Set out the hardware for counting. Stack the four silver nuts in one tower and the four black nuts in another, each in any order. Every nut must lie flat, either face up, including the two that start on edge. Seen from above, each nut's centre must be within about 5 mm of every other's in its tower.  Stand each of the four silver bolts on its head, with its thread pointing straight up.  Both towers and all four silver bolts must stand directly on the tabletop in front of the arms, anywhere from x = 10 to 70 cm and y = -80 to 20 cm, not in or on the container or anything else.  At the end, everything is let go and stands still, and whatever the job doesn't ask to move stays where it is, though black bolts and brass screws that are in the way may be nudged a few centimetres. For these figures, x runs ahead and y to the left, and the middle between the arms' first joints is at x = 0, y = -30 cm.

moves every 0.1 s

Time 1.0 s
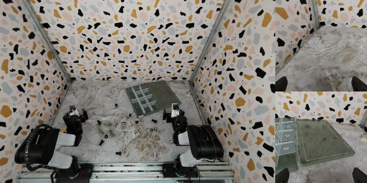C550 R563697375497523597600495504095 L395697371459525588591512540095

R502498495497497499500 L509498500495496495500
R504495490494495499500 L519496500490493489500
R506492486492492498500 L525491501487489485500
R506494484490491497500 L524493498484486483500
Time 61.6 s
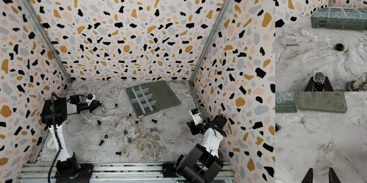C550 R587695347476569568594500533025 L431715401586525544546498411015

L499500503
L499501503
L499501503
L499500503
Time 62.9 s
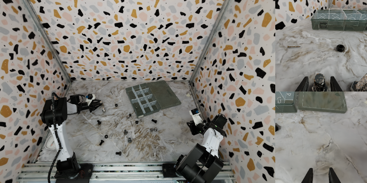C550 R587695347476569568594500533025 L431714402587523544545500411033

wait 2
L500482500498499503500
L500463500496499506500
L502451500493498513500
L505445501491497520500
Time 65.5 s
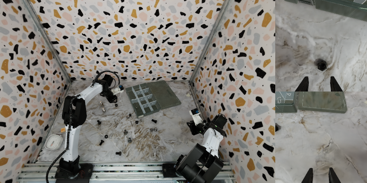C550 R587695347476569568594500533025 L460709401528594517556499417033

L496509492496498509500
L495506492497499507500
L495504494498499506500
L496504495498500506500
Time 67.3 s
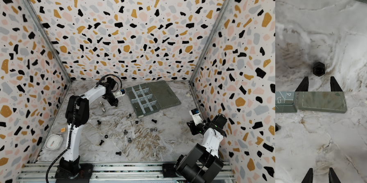C550 R587695347476569568594500533025 L460717400521597514557500418033

L503512503
L502512502
L502514502
L502515501
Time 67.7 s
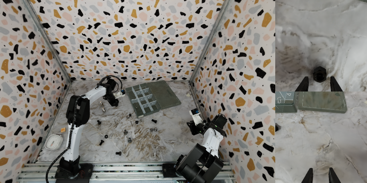C550 R587695347476569568594500533025 L461719400521597515557500418033

L502513501
L502510500
L501507500
L501505499
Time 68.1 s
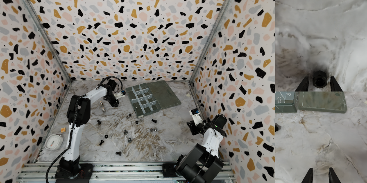C550 R587695347476569568594500533025 L461721401521597515557500418033

L500505499
L500505499
L500504499
L500503499
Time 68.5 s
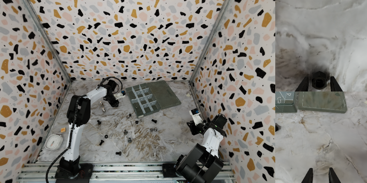C550 R587695347476569568594500533025 L461722400521597515557500418033

hold
hold
hold
hold
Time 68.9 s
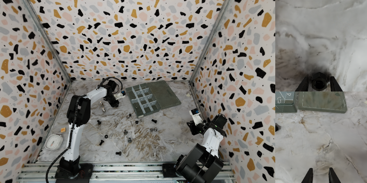C550 R587695347476569568594500533025 L461722400521597515557500418033

hold
hold
L500500500499500500467
L500500500499500500467
L501500500500500500481
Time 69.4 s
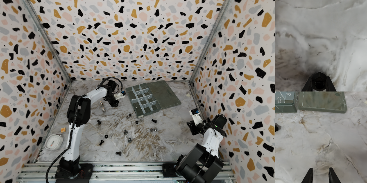C550 R587695347476569568594500533025 L461722400521597515557500418020

L501499500500500500481
L500500500500500500481
L499483491
L498466482
L495465467
L493465458
L493469458
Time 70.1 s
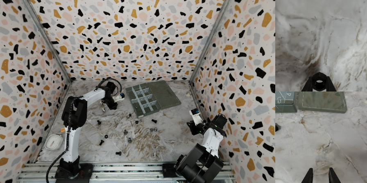C550 R587695347476569568594500533025 L460719391520597511557497418020

L494476463504499498490
L495482466505499498490
L495485467505499498490
L496484466506499498490
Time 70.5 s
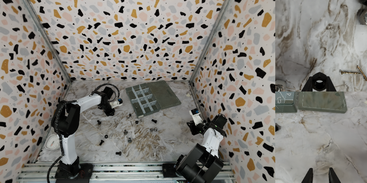C550 R587695347476569568594500533025 L456716374519598508557496418020

L496484467507499498490
L496485467507499498490
L495486467506499498490
L494488466506499499490
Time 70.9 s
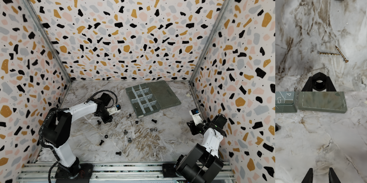C550 R587695347476569568594500533025 L455714362520598510556496418020

L494489466506499499490
L494490465505499499490
L494491467505498499490
L494492470504498499490
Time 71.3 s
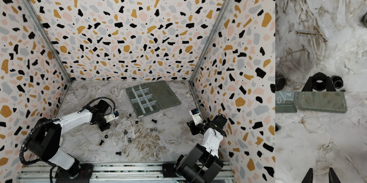C550 R587695347476569568594500533025 L452713347520597511556498417020

L495493478504498499490
L496498484504498499490
L496502487503498499490
L497504488503499499490
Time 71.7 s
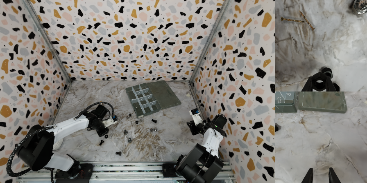C550 R587695347476569568594500533025 L451714340520597511556497418020

L498502492504499499490
L499500495505499499490
L499500497505499499490
L499500497504499499490
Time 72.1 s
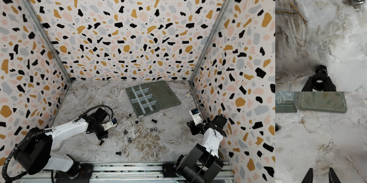C550 R587695347476569568594500533025 L451716336520597511556498417020

L499500497504499499490
L499500497504499499490
L499498499504499499490
L499497501504499499490
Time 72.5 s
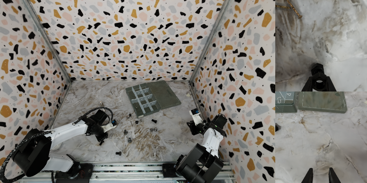C550 R587695347476569568594500533025 L450717334520597511557498418020

L500496503504499499490
L500496503504499499490
L499497503504499499490
L499497503504500499490
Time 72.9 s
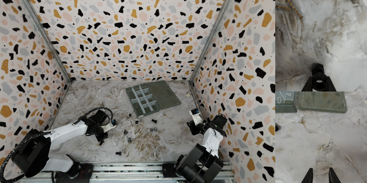C550 R587695347476569568594500533025 L450716334520597513557499418020

L499497503503500499490
L500498503
L500499502
hold
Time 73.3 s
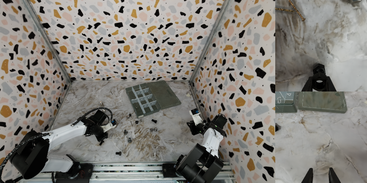C550 R587695347476569568594500533025 L450716335521597514557500418020

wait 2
L500503500
L500506500
L500509500
L500510501
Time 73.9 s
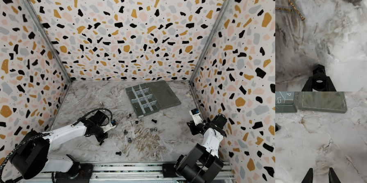C550 R587695347476569568594500533025 L450717335521597515557500418020

L500508501
L501508501
L501507500
L500507499
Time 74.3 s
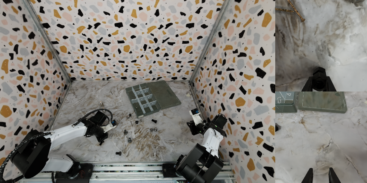C550 R587695347476569568594500533025 L451718335522596516557501418020

L499506499
L499505499
L499504499
L499504499
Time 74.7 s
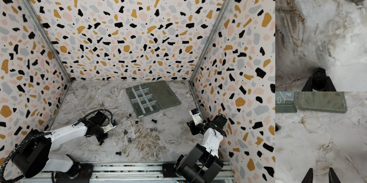C550 R587695347476569568594500533025 L451719335522596516557501418020

L500504499
L500502499
hold
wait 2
L500500500500500500517
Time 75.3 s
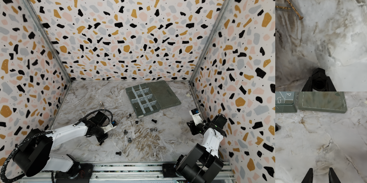C550 R587695347476569568594500533025 L450719335521597515557500418021

L500500500500500500517
L500500500500500500514
hold
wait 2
L503477501500495500500
